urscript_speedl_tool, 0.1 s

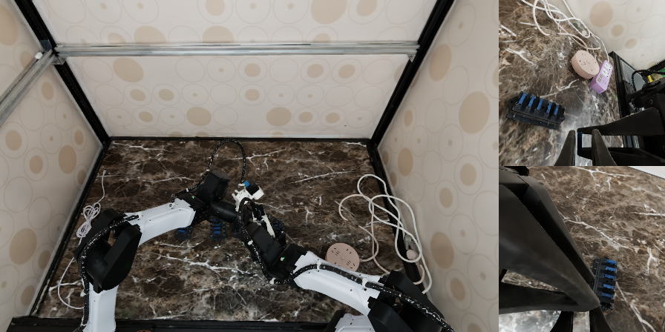R 37 812 380, -7 67 73, 96 -14 23, 16. L 27 795 400, 89 41 -17, 11 -57 -81, 15. Camera 929, -1 79 62, 100 1 0

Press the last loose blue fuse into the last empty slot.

speedl(in_tool([0.000, 0.000, 0.000, 0.00, 0.00, 0.00]), a=5) # right
rq_move(230) # right
speedl(in_tool([0.000, 0.000, 0.000, 0.00, 0.00, 0.00]), a=5) # left
rq_move(212) # left
